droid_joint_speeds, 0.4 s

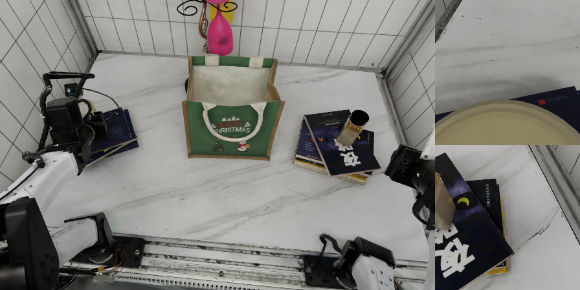R joints -21 34 53 -59 -1 -1, 187 -373 241, 72 -26 -65, -33 -94 0, 60. L joints 16 61 26 3 -3 -1, 318 399 124, 81 27 -53, 30 -95 -2, 47. Camera -137 5 742, 54 5 -84, 9 -100 1

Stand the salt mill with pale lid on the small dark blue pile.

[0.00, 0.00, 0.00, 0.00, 0.00, 0.00, 0.35, 0.00, -0.02, -0.02, -0.17, 0.00, -0.01, 0.07]
